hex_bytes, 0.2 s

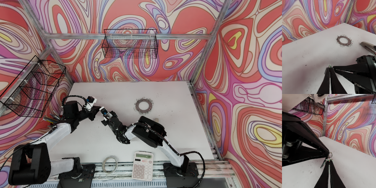R -254 741 458, -62 0 79, 78 -13 61, 2. L -281 718 463, 59 43 68, 77 -3 -64, 2. Camera 873, 0 77 63, 100 0 0

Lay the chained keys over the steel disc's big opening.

809803800800800801FFF7F88027F77FB92080EFFF
